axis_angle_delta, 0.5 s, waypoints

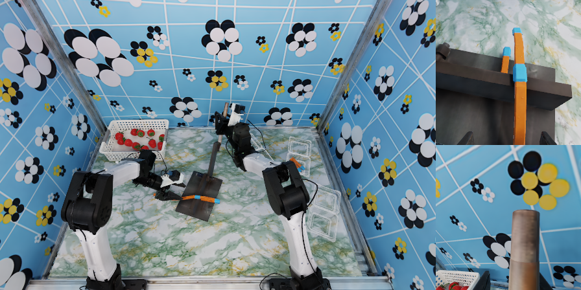R 614 -48 234, 90 42 8, 41 -80 -44, 35. L 334 114 76, -10 -82 -56, -99 11 2, 55. Camera -91 -39 909, 62 0 -78, 0 -100 -1

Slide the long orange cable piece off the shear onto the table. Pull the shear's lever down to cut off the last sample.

right position: 0.0 -0.2 0.4; rotation: 0.47 -0.88 -0.01 0.6; gripper: 3.6
left position: -1.2 -2.4 -1.3; rotation: -0.78 0.07 -0.62 4.8; gripper: 5.5
